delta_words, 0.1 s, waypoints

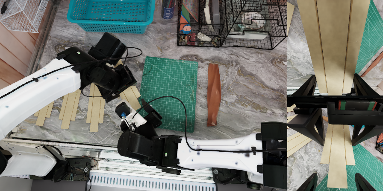R -48 609 191, -31 42 85, 81 -35 47, 62. L -84 605 260, 31 94 14, 82 -33 46, 63. Camera 721, -3 93 36, 100 4 0

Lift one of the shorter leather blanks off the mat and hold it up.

R right 1 up 1 tipaway 0 close 1 L right 0 tipaway 0 close 40
